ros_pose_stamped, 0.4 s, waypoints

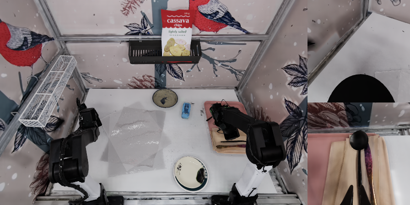R 316 -387 82, 0 -68 -74, -100 3 -3, 12. L 413 430 95, 70 41 -59, 50 -86 0, 41. Camera -120 63 887, 64 0 -77, -1 -100 0
right_pose: {position: {x: 0.3155, y: -0.3869, z: 0.0824}, orientation: {x: 0.645, y: -0.672, z: 0.263, w: 0.252}}
right_gripper: {position: 0.0123}
left_pose: {position: {x: 0.4132, y: 0.4301, z: 0.0948}, orientation: {x: -0.862, y: -0.233, z: -0.435, w: 0.117}}
left_gripper: {position: 0.0408}

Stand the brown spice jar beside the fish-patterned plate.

right_pose: {position: {x: 0.3097, y: -0.3954, z: 0.0544}, orientation: {x: 0.665, y: -0.657, z: 0.248, w: 0.256}}
right_gripper: {position: 0.0239}
left_gripper: {position: 0.0000}
